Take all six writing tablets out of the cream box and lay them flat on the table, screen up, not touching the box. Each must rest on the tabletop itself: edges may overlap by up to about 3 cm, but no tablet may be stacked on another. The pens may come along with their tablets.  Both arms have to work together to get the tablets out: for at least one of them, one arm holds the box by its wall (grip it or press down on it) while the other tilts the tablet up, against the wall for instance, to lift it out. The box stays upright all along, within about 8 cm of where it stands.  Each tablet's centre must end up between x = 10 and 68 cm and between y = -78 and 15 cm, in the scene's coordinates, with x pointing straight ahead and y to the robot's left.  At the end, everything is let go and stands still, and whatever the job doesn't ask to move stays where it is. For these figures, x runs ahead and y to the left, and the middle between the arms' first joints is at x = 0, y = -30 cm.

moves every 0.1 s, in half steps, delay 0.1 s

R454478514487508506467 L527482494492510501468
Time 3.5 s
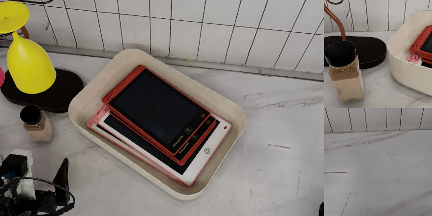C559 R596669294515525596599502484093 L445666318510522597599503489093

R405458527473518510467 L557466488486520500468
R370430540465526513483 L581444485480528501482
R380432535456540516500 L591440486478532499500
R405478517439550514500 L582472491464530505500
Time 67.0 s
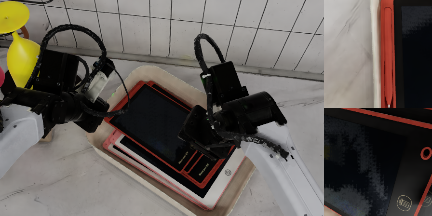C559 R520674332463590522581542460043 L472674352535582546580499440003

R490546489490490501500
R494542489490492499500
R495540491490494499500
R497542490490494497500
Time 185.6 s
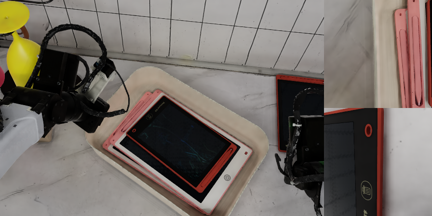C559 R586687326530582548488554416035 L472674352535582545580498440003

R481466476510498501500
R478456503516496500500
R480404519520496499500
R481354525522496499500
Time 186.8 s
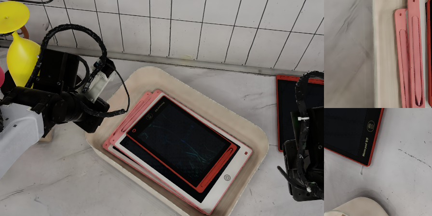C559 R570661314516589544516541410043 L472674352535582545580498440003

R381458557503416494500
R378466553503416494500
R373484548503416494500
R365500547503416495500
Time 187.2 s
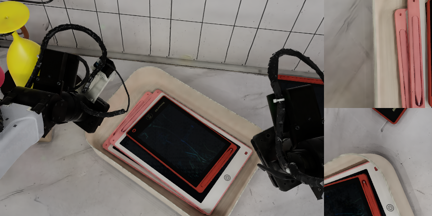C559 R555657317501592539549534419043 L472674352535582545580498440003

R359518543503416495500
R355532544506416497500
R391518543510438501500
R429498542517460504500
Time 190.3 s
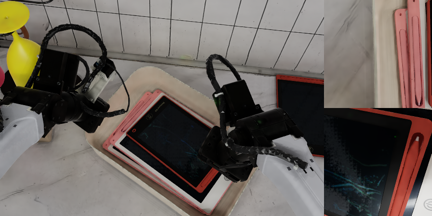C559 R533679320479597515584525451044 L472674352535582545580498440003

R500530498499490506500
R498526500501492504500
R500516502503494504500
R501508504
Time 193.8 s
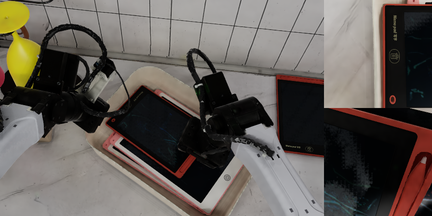C559 R521684329469594514585534460044 L472674352535582545580499440003

R466504501501500508500
R468504500501498508500
R468504500501498508500
R468504500501498508500
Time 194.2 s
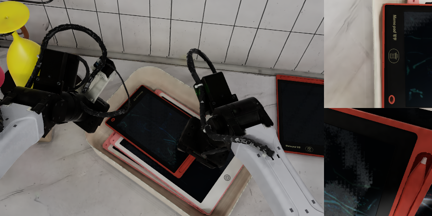C559 R521684329469594514585534459044 L472674352535582545580499440003

R468504500501498508500
R470504500501498506500
R470504500501496506500
R470504500501496506500
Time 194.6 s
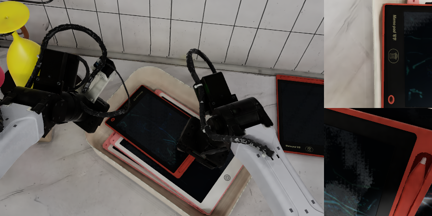C559 R521684329469594514584534458044 L472674352535582545580499440003

R472504500501496506500
R474504500501496506500
R474504500501496506500
R474504500501496506500
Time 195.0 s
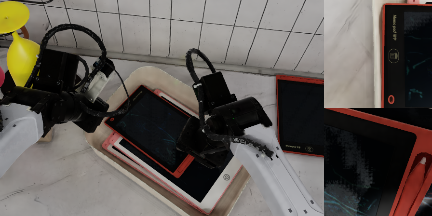C559 R520684330469594514584534458044 L471674352535582545580499440003

R476504499501496506500
R476504499501496506500
R476504499501496506500
R476504499501496506500
R476504499501496506500
R476504499501496506500
R476504499503496506500
R476504499501496506500
R461488513510492513500
R447472525519486520500
R442468532525484519500
R439464539531480518500
R436460545539478517500
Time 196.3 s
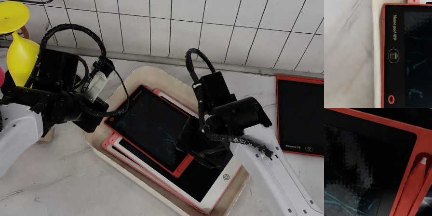C559 R520684330468594514584535459044 L471674352534582545580499440003

R438454551544478514500 L508500497
R442452548548480510500 L514500496
R444448546553482507500 L519500493499504494498
R447446542553484505500 L523500493499504494498
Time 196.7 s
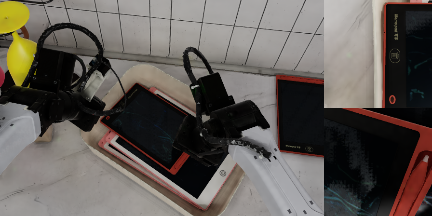C559 R518684331467592519585538465045 L469674353532583546581501442004

R449446537553484505500 L523500493499506494498
R449442537553482505500 L521500493499504494498
R449440537553482507500 L521500493499504494498
R449438537553482507500 L519502493499504494498
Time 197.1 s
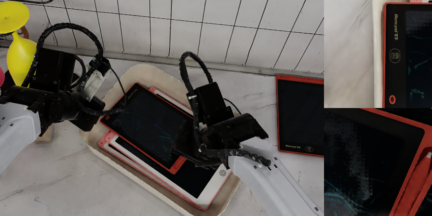C559 R518684331470591529588538471045 L469674353532583547582502442004

R448434535555482507500 L519500493499504494498
R450432535555482507500 L519500493499504494498
R450430533556484509500 L519500493499504494498
R450428533556484509500 L519500493499504494498
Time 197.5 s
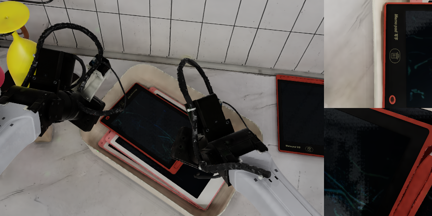C559 R518684331472588539590538478045 L469674353532583547582502442004

R450426531556484509500 L519500493499504494498
R449424529554484509500 L519500493499504494498
R449422529554484511500 L519500493499504494498
R453422525552484511500 L519500493499504494498
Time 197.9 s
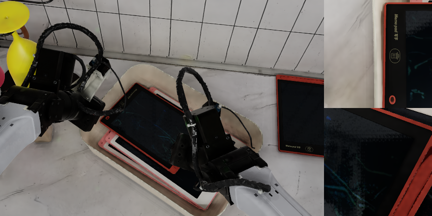C559 R518684330474583549591538485045 L469674353531583547582502442004

R455422522552484511500 L519500493499504494498
R464434515544486508500 L519500493499504494498
R473446510537490505500 L519500493499504494498
R480460501525492503500 L519500493499504494498
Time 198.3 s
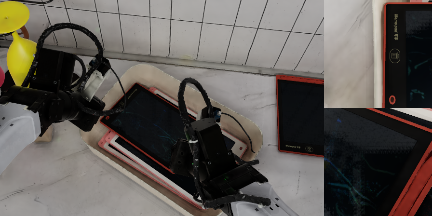C559 R518684330474577558592538491045 L469674353531583547582502442004

R489476493514494500500 L519500493499504494498
R489476495508494501500 L519500493499504494498
R489476495506494501500 L519500493499504494498
R489476495506494501500 L519500493499504494498
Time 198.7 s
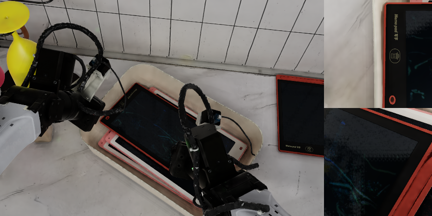C559 R518683330474574562592538493045 L469674353531583547582502442004

R489476495506494501500 L519500493497504494498
R489476495506494501500 L519500493499504494498
R489476495506494501500 L519500493499504494498
R489476495504494501500 L519500493497504494498
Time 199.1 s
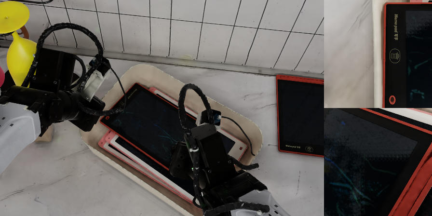C559 R518683330474574562592538493045 L469674353531583547582502442004

R489476495504494501500 L519500493499504494498
R489476495504494501500 L519500493499504494498
R489476493504492501500 L519500493499504494498
R489476493504494501500 L519500493499504494498
R489476495504494501500 L519500493499504494498
R489476495504494501500 L519500493499504494498
R478468503509496507500 L519500493499504494498
R467458513514498514500 L519500493499504494498
R468456514514508514500 L519500493499504494498
R468454516514520516500 L519500493497504494498
R468456518514528514500 L519500493497504494498
R468458518512534515500 L519500493499504494498
R468458520510534517500 L519500493499504494498
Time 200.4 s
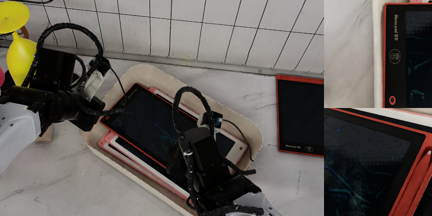C559 R517683330481573566591539484045 L469674353531583547582502442004

R470458518508536517500 L519500493499504494498
R468458518509534519500 L519500493497504494498
R466458519511532519500 L519500493497504494498
R466456519511530523500 L519500493499504494498
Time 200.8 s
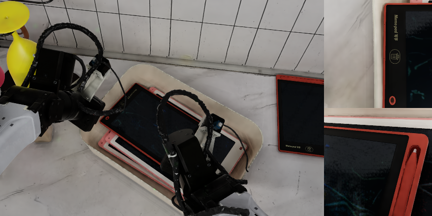C559 R517683331493572569586540467045 L469674353531583547582502442004

R462456519513528524500 L519500493499504494498
R460454520516524528500 L519500493499504494498
R459452522516520530500 L519500493497504494498
R459452522518516532500 L519500493499504494498
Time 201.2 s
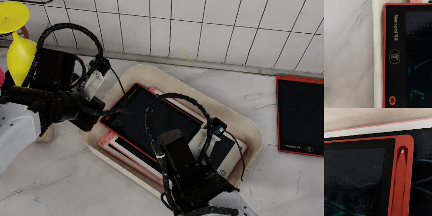C559 R518683332503571571578543455045 L469674353531583547582502442004

R458452520518514532500 L519500493499504494498
R462456517518510528500 L519500493499504494498
R466460515517506524500 L519500493499504494498
R471468512515502518500 L519500493497504494498
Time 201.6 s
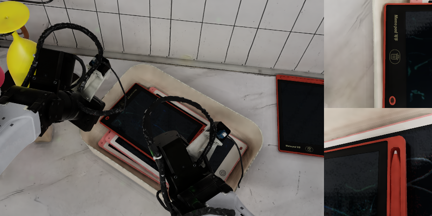C559 R518683332506569572571548449045 L469674353531583547582502442004

R477474509512500515500 L519500493499504494498
R477474509510498513500 L519500493499504494498
R477474507510498513500 L519500493499504494498
R477474507508496513500 L519500493499504494498
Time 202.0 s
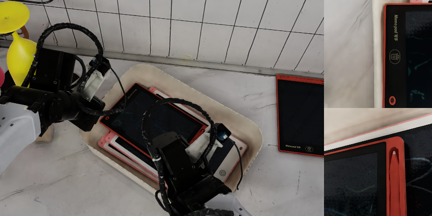C559 R518683332506568573570549448045 L469674353531583547582502442004

R477474509508496513500 L519502493497504494498
R477474507508496513500 L519500493499504494498
R477474507508496513500 L519500493499504494498
R477474507508496513500 L519500493497504494498
R477476507508496513500 L519500493497504494498
R477474507508496513500 L519500493499504494498
R477474507508496513500 L519500493499504494498
R477474507508496513500 L519500493497504494498
R477474507508496513500 L519500493497504494498
R477474507508496513500 L519500493499504494498
R463458509511494521500 L519500493499504494498
R447442511512490527500 L521500493499504494498
R447432513516490532500 L519500493497504494498
R446422515519488534500 L519500493497504494498
R445412514522488539500 L519500493499504494498
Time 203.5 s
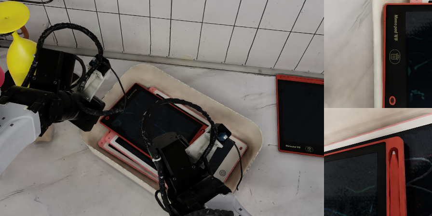C559 R518683332507568573569550448045 L469674353531583547582502442004

R445404514526488543500 L519500493499504494498
R445396512527486547500 L519500493497504494498
R445390512527486547500 L519500493497504494498
R445382514527484547500 L519500493499504494498
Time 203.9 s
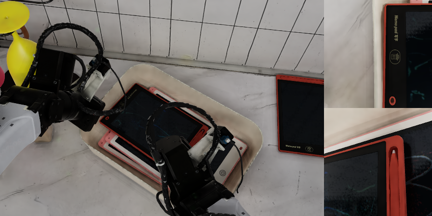C559 R517682332502566575566556450045 L469674353531583547582502442004

R452376515526486545500 L519500493497504494498
R466370515528490541500 L519500493497504494498
R486366518529494536500 L519500493497504494498
R505372522527498533500 L511500494497502494498
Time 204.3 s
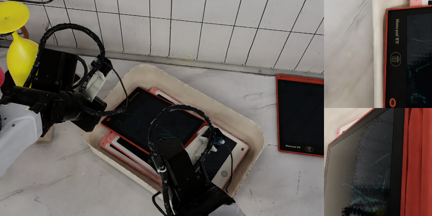C559 R508679331483562576559568457045 L470674353532583546581501441004

R515378524524500531500
R526386529524502529500
R533390532524502529500
R537392533524502527500
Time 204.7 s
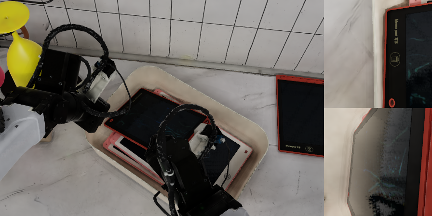C559 R504675330471557577552577463045 L472674352533583546580501440003

R543392536524504527500
R547400536523506521500
R549406534521508517500
R542410529514498516500
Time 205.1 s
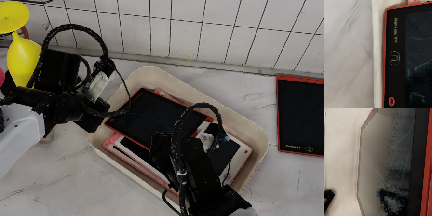C559 R504674331463554576547581466045 L472674352534582545580500440003

R535410521509488519500
R537408521507484519500
R537408519504482518500
R535406517504482516500
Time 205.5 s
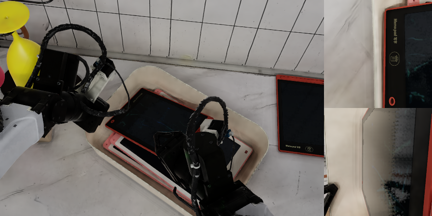C559 R505674331451553569543584467045 L472674352535582545580498440003

R532404516504480516500
R533406520506482513500 L496500503
R539412523505484509500 L496500503
R540416529508494501500 L496500503
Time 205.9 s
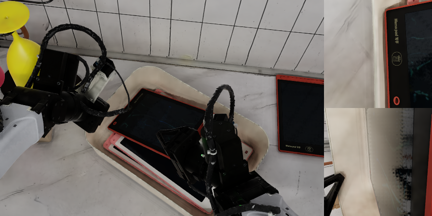C559 R506671331438551560539586467045 L472674352535582545580498440003

R539422533509504495500 L496500503
R536432529511508492500 L496500503
R536444525509510493500 L496500503
R537452521509510493500 L496500503
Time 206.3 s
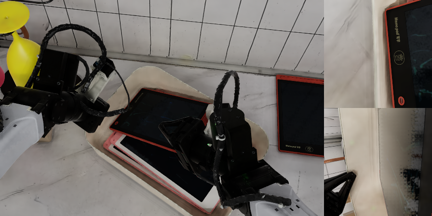C559 R507667333435550557539586468045 L472674352535582545580498440003

R537452523509512495500 L496500503
R537450523511512494500 L496500503
R538448525511512494500
R533448522512510496500
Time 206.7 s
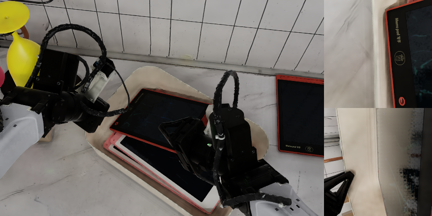C559 R507667333436552557540586467045 L472674352535582545580498440003

R529450518512508496500
R520456513510506499500
R509468507506504501500
R498484500
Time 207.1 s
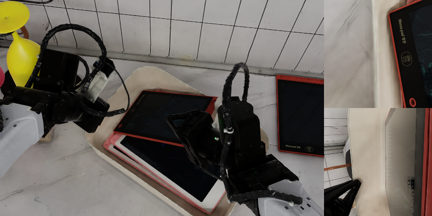C559 R512662336439550561540586469045 L472674352535582545580498440003

hold
R498506498
R498506498
R498506498
R498506498
R498506498
R498506498
R498506498
R498506498
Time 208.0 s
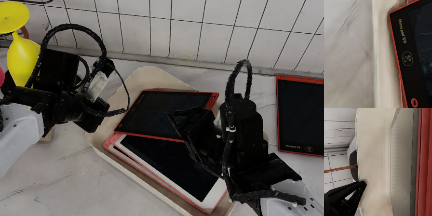C559 R512660336440550562540587470045 L472674352535582545580498440003

R500506498
R496506501490500485460
R494508503482500472460
R494506503484498474476
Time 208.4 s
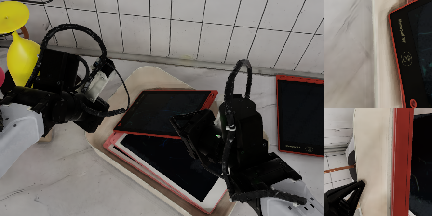C559 R512660336441552561541585467014 L472674352535582545580498440003

R494520499489496479495
R497544492490496485500
R497548494490496487500
R496540499495496491496
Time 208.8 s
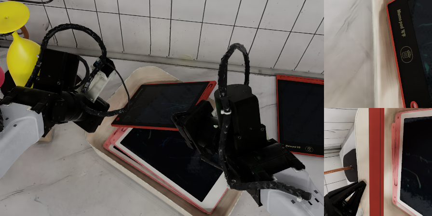C559 R512657336444558559546581464005 L472674352535582545580498440003

R492532501497496492496
R492524503499498494496
R494510503
R496510503
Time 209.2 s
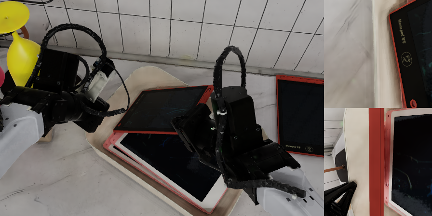C559 R512660336446561558549579463005 L472674352535582545580498441003

R498510500
R500510500
R500510500
R500510498
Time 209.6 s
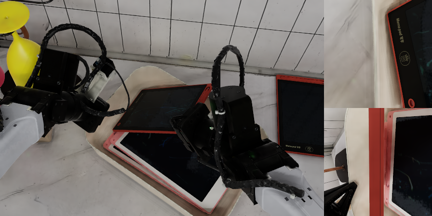C559 R511660336446561558550579464005 L472674352535582545580498441003

R500510498
R500510498
R502510498
R501510496
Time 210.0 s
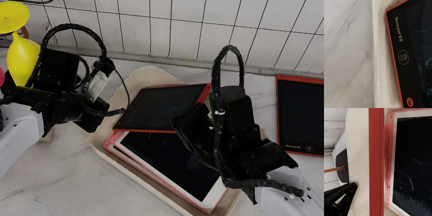C559 R511660337446560559550579465005 L472674352535582545580498441003

R501508496
R508494483505504507496
R514480470512508515496
R524460456519510522496
R530432452522512525496
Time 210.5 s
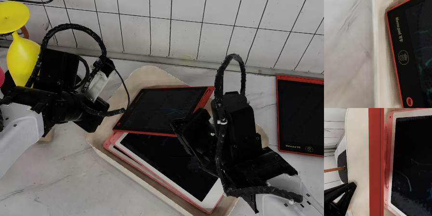C559 R512662335445556561547582467005 L472674352535582545580498441003

R538396452524510529496
R548368455527510533496
R553344462533506536496
R558326468537504537496
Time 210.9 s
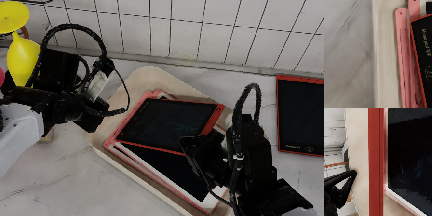C559 R516660325443551565539586467005 L472674352535582545580498441003

R553336477537504535496
R543354476536502529496
R544384468529506520496
R551408461524512515496
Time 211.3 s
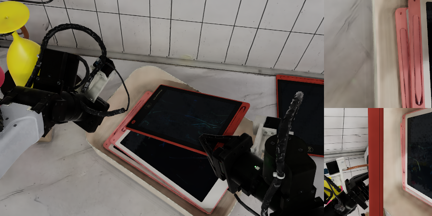C559 R525649321441539571528592472005 L472674352535582545580498441003

R567418446521526509496
R582416438521538507496
R601412430519556504496
R609412427518570502496
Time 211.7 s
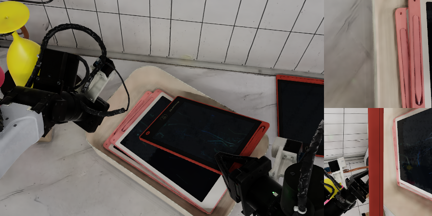C559 R531649312446539575525592470005 L472674352535582545580498441003

R618424417514578500496
R619444411508582499496
R629460408502586500496
R634470405500590498496
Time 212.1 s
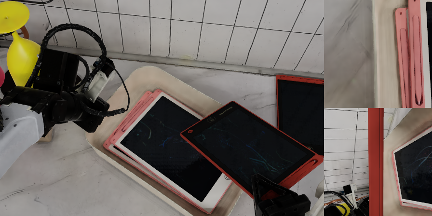C559 R546640298477537590517593466005 L472674352535582545580498441003

R635488407498590498496
R633504407495588497496
R619554427492576497496
R606594445490564497496
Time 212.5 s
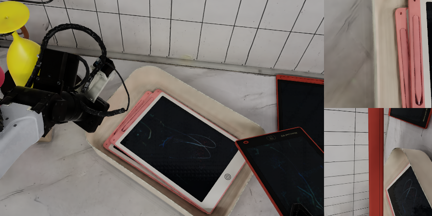C559 R560640285512540591505591459005 L472674352535582545580498441003

R584616464490548499496
R564614479492538501496
R547602488490526499496
R540610482481516495496
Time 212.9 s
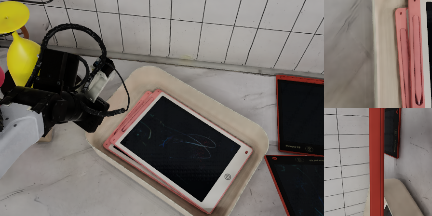C559 R568653283529541586492591460005 L472674352535582545580498441003

R533594475476508489496
R527564474479504491496
R513494494
R511492494
